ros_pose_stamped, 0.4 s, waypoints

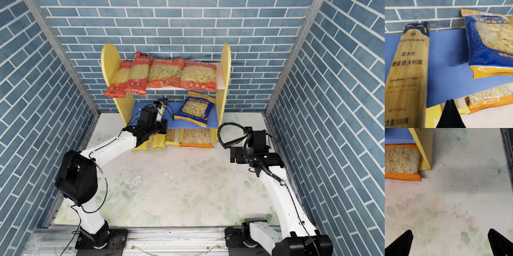R 299 -296 199, 62 0 -79, 0 -100 0, 92. L 484 76 197, 78 -27 -57, -26 -96 11, 0. Camera -123 -65 881, 64 -1 -77, -1 -100 0
right_pose: {position: {x: 0.2986, y: -0.2960, z: 0.1990}, orientation: {x: 0.945, y: 0.001, z: 0.326, w: 0.002}}
right_gripper: {position: 0.0917}
left_pose: {position: {x: 0.4840, y: 0.0764, z: 0.1975}, orientation: {x: 0.882, y: -0.090, z: 0.450, w: 0.107}}
left_gripper: {position: 0.0000}

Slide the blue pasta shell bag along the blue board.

right_gripper: {position: 0.0924}
left_pose: {position: {x: 0.5397, y: 0.0511, z: 0.1937}, orientation: {x: 0.867, y: -0.122, z: 0.467, w: 0.126}}
